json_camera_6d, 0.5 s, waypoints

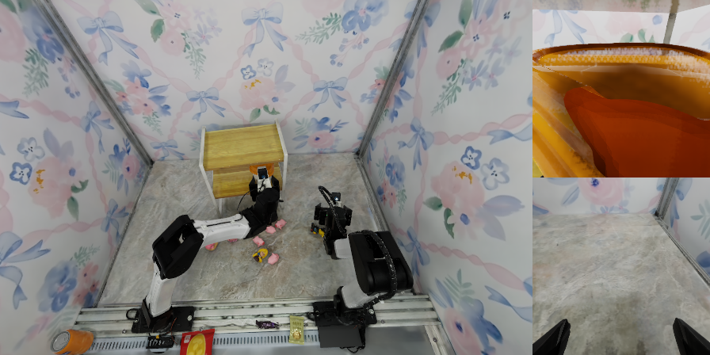R 278 124 933, 22 -45 87, 98 8 -20, 92. L -13 0 868, -12 -72 69, 99 -13 3, 67. Camera 892, -3 -62 -78
{"right": {"position": [0.278, 0.124, 0.933], "rotation": [-0.019, -0.890, -0.456, 0.975, 0.084, -0.204], "gripper": 0.092}, "left": {"position": [-0.013, 0.000, 0.868], "rotation": [-0.069, -0.682, -0.728, 0.991, -0.132, 0.031], "gripper": 0.067}}

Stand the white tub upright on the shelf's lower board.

{"right": {"position": [0.278, 0.124, 0.933], "rotation": [-0.019, -0.889, -0.457, 0.975, 0.084, -0.204], "gripper": 0.092}, "left": {"position": [-0.009, 0.003, 0.882], "rotation": [-0.053, -0.683, -0.729, 0.994, -0.105, 0.026], "gripper": 0.060}}
